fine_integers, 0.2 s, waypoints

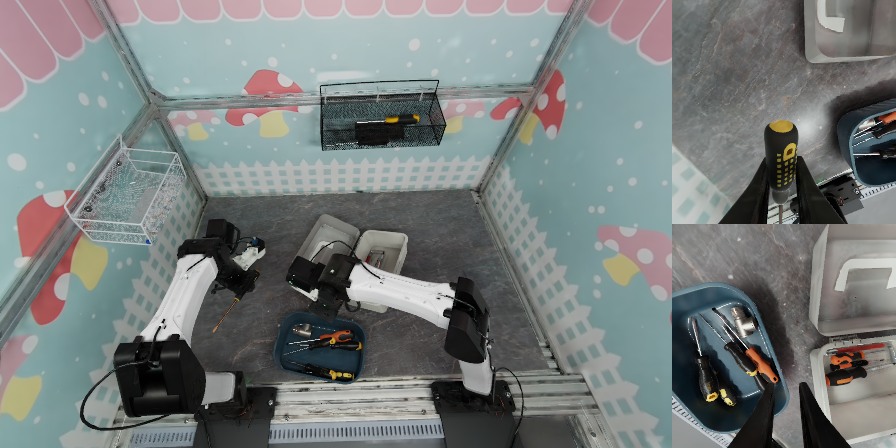R 206 63 138, 21 8 -97, 86 -49 14, 25. L 268 290 145, 17 -11 -98, -52 -85 0, 26. Camera -109 42 890, 62 -1 -79, -3 -100 -1
20593,6281,13792,26636,15599,3432,2541,26753,29004,14517,29531,-8253,3058,2641

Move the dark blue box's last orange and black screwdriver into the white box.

16755,10030,12735,23838,21475,2034,2476,26736,29008,14519,29526,-8288,3002,0
